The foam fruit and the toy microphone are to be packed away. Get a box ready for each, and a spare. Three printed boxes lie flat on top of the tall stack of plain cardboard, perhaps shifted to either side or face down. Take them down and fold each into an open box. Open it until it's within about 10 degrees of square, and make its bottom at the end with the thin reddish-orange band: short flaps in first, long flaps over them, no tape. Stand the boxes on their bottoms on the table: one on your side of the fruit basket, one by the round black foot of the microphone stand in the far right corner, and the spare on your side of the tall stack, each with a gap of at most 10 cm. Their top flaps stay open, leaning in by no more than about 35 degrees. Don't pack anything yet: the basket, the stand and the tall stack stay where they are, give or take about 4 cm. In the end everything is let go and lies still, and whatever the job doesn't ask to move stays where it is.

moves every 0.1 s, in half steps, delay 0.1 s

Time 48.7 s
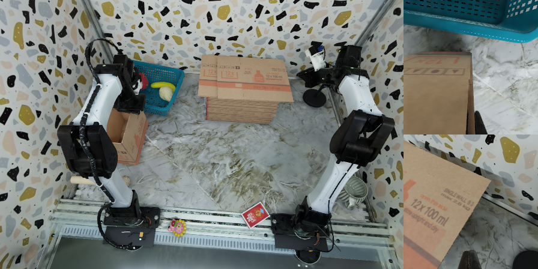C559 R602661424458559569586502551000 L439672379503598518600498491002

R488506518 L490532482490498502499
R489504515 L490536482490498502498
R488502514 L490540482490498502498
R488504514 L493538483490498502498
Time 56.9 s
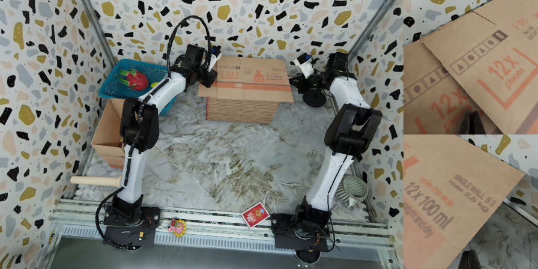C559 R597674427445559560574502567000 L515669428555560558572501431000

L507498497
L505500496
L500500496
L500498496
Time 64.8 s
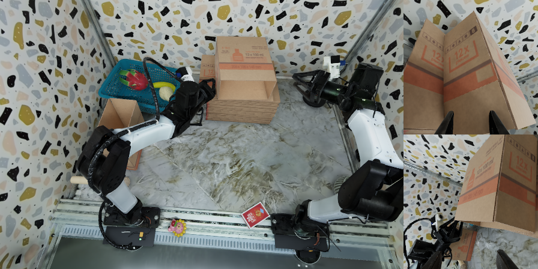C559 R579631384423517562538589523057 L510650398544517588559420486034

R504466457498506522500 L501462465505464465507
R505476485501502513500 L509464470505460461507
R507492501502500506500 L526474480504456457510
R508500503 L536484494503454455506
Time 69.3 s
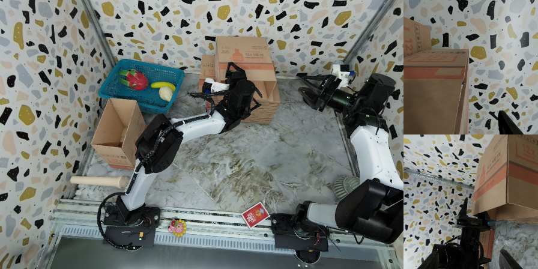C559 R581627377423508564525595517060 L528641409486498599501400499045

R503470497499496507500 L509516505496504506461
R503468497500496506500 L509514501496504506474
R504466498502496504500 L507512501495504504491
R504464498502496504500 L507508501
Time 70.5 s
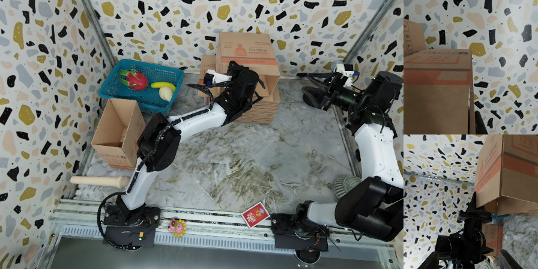C559 R583624376422506562517598512060 L530635411488502599506400503002

R501470497502496504500 L491398489505498496498
R502468499 L490400487
R502468499 L490422487
R502468499503498503500 L488436481502512499498
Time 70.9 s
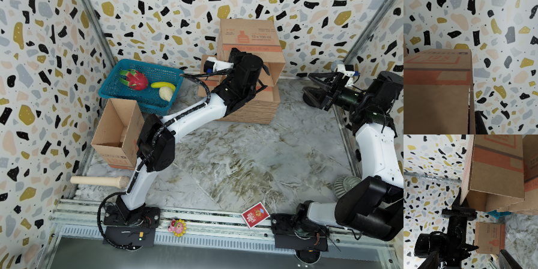C559 R584623376421505561515598510060 L529621411488500599504400501002

R503468497502496504500 L486460478499524503498
R503468497502496504500 L482470466499538503498
R503466497502496504500 L472448453504546494498
R503466497502496504500 L461430449510550487498
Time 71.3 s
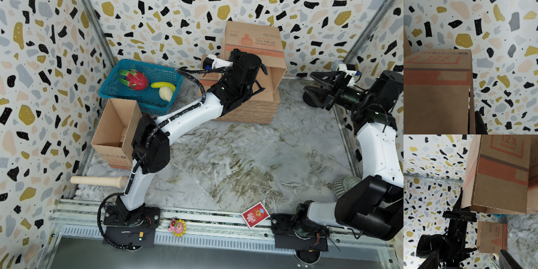C559 R584622376421505561513599509060 L531623409498505600509401505002

R503468497500496506500 L464422450512552482498
R506468498500496506500 L473426451514554481498
R504468498502496504500 L481436449514556481498
R504468498502496504500 L485442448513558484498
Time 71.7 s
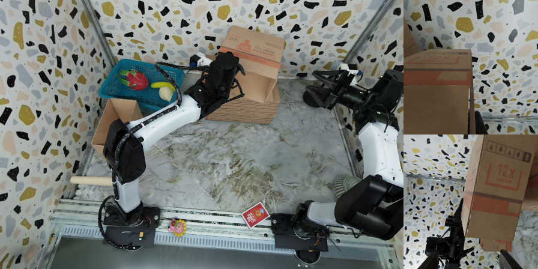C559 R585621375420503560509599507060 L525621403525509596510401507002

R503468497 L486440445515560483498
R503466497502496504500 L484434442516560482498
R503466497 L483432438516560482498
R503464497503496503500 L486430434518560482498
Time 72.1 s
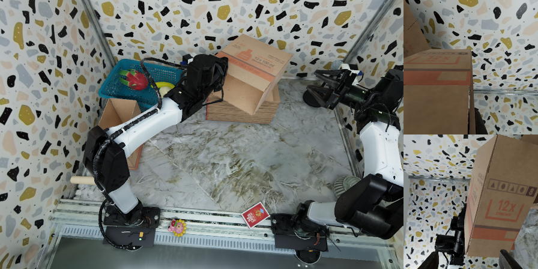C559 R586620375419503559507600504060 L522623398550512586509401508002

R505466496503496503500 L487430434519560483498
R505466496502496504500 L487434432519562483498
R504466498502496504500 L486434430520562485498
R504464498503496503500 L485438428520562485498
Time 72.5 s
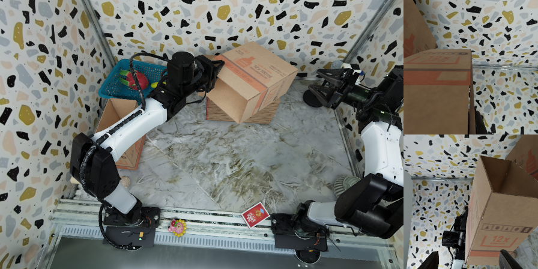C559 R587618374419502559504600502060 L519622393571511569507401509002

R503466497503496503500 L485438424520562485498
R505466496 L487442421521562487498
R505466496503496503500 L484444420521562487498
R474470496503490501500 L482446421521562487498
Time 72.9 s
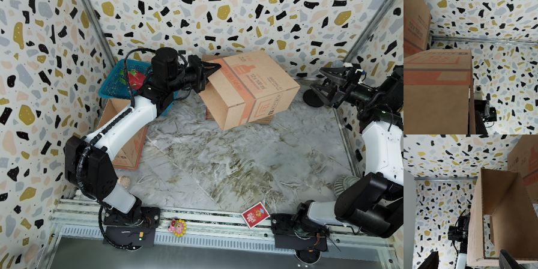C559 R588617374418500558501600501060 L516621388586509551506401509002

R445472497504482500500 L481448419521562489498
R420476496504476500500 L480452422521564489498
R407476495506474500500 L481456423521564489498
R410480497504476498500 L487460443522546491498
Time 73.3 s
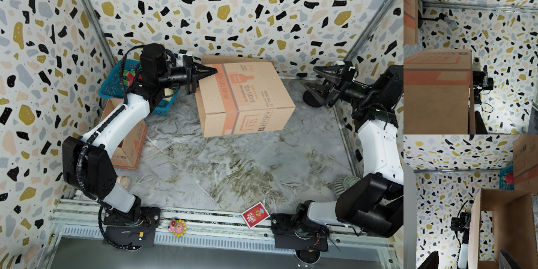C559 R580615373413499550499600500060 L513619379597505522503400508002

R413486499502478499500 L492464460521530493498
R442486502502488499500 L497466473519516494498
R448484506504490500500 L498466484519508494498
R453480507504492500500 L496472491517504495498
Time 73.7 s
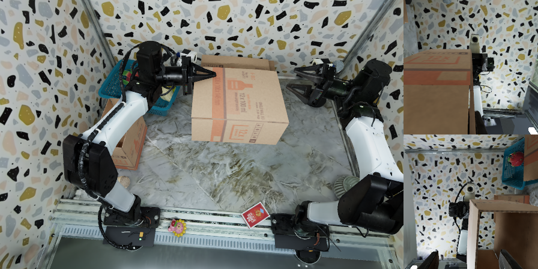C559 R568616372407499538499600500060 L512617374600503507502400507002

R446480505504490500500 L495474493517502495498
R458482504504492500500 L496476495516500496498
R467478505506496500500 L495480498512498497498
R472476505508496499500 L497486497507498497498
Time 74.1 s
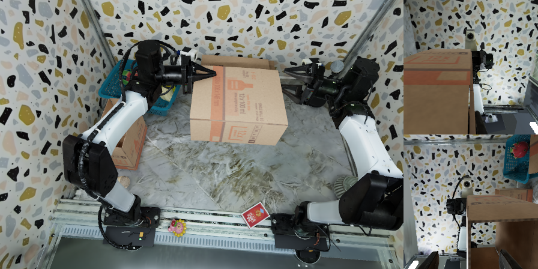C559 R561616372405500532499600498060 L512616373600501505501400502002

R470476506508496499500 L497490497
R472474505508496499500 L498494496
R474476504508496499500 L498496496
R476476504508496499500
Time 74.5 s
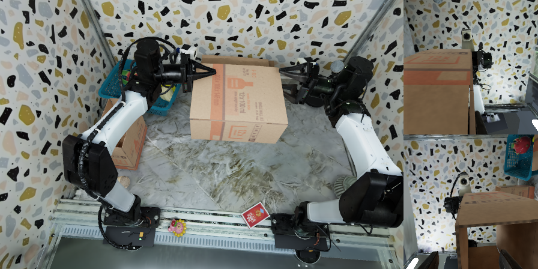C559 R557616372404500529499600498060 L512614373600500505500400498002

R476476504506496500500
R476478506506498500500
R483478505506500500500
R489478505506500500500 L500506500
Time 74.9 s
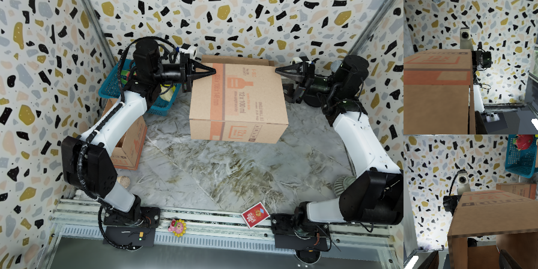C559 R554616372404500526499600498060 L511613373600499505499400497002

R492476506508502499500 L501508502
R493476505508502499500 L501508502
R493478503506502500500 L501508502
R493478503506502500500 L501508502
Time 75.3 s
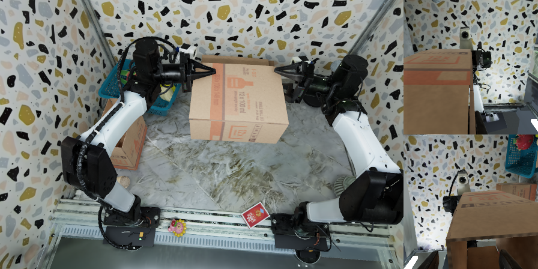C559 R553616372404500526499600499060 L511613372600499505499400498002

R493482503 L501508502
R496488502 L501508502
R499496503 L501506502
L501504502
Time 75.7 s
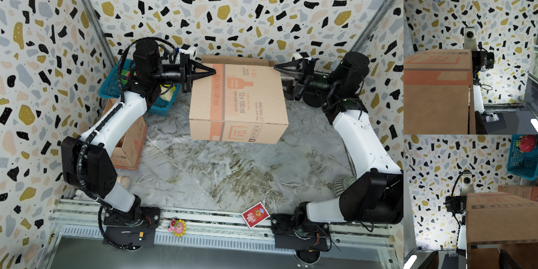C559 R553613372404499527500600501060 L511613372600499505499400498002

hold
hold
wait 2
R486498497500500500490
R475496497500500500490
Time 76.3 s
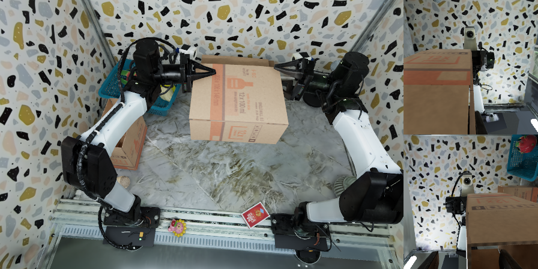C559 R552613372404499527500600501058 L511614372600499505499400499002

R469496498500500500495
R480496500
R487494501500504500490
R489494500500504500490
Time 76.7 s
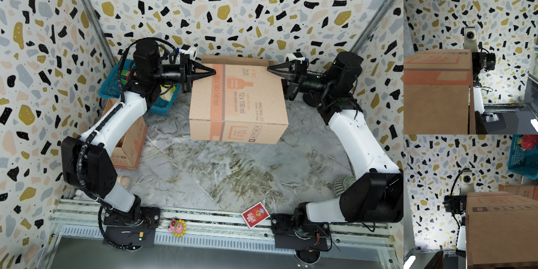C559 R548613372403499526500600501051 L511614372600499505500400499002

R484494498500504500494
R483492496
R483492496
R488490496
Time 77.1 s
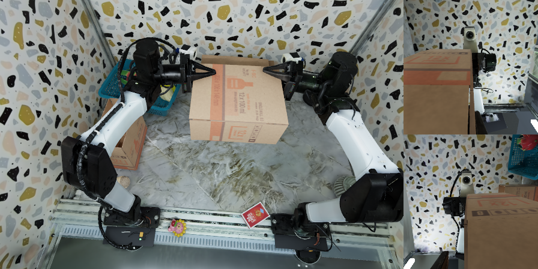C559 R545614372404500527500600500041 L511614372600500505500400499002

R494490496503502501460
R498490496503502501460
R502490495503502501483
R500492496
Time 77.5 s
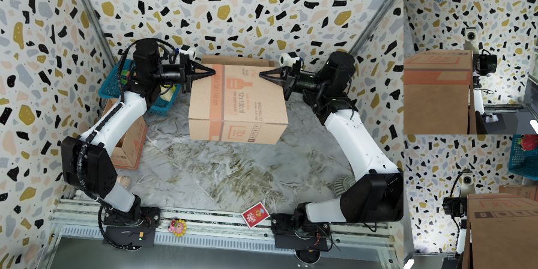C559 R544613372404500527500600501003 L511614373600500505500400500003

R500492496
R500492496
R500492496
R500492496
R500492496
R500494496
R501494497
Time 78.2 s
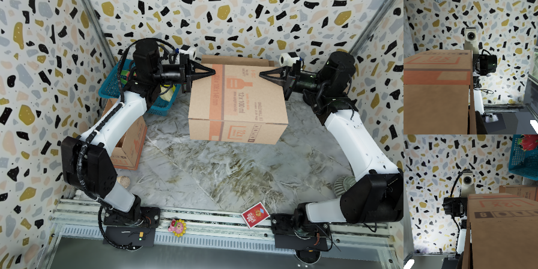C559 R544613372404500527500600501003 L511614373600500505500400500002

R501496497
hold
hold
hold
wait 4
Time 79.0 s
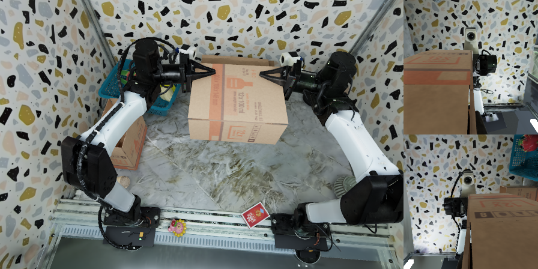C559 R544612372404499528500600501003 L511613372600499505499400499002

L499504503501500502528
L499504503501500502528
L500502500498500501520
R500506500 L500496496
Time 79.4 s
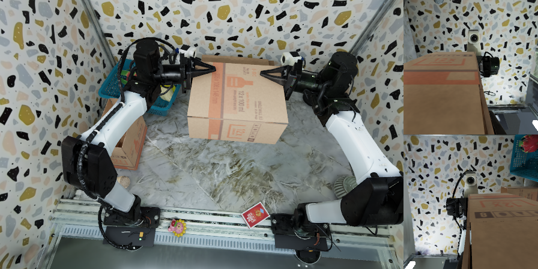C559 R544611372404499529499600501003 L511615373600500506500400498028

R499510503 L500492496
R499510503 L500492496
R499510503 L470492495499492498500
R500510504 L439490495499482498500
R500510504 L430492494499480498500
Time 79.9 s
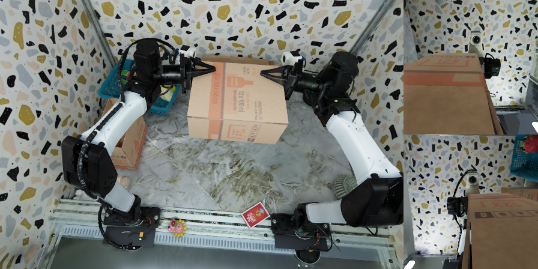C559 R544611371404499529499600502003 L510615374600501507501400499029

R500510504 L418490491499476498496
R500508504 L417492489497474499500
R501506502 L427500491496478500500
L444508465494482500495
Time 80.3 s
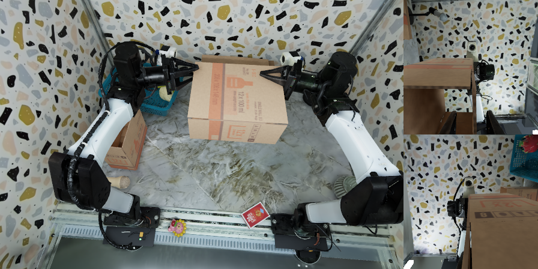C559 R544612372404499529500600502003 L497613374598500521500400498026

L463516437494488500495
L477520434493494499500
L483514427497496499493
L486516426497496499494
